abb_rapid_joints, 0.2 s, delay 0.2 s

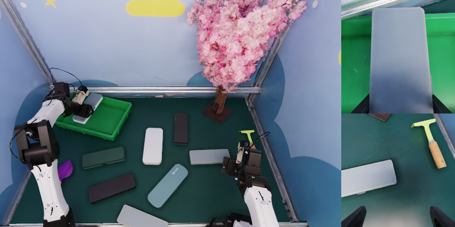R joints -11 49 26 -24 0 -2, 253 -357 101, 65 -14 -75, -20 -98 0, 92. L joints 11 131 111 -37 16 24, 564 370 94, 56 -17 -81, -30 -95 0, 68. Camera -132 -54 891, 65 -2 -76, -1 -100 2
T_ROB_R: MoveAbsJ [-10.9,49.0,25.8,-24.1,-0.4,-1.5], vmax, fine, tool0;
T_ROB_R: g_MoveTo 91.8;
T_ROB_L: MoveAbsJ [11.3,130.9,110.5,-37.1,15.7,24.3], vmax, fine, tool0;
T_ROB_L: g_MoveTo 67.6;

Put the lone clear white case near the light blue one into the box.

T_ROB_L: MoveAbsJ [11.6,135.9,104.7,-26.3,15.7,24.8], vmax, fine, tool0;
T_ROB_L: g_MoveTo 56.3;
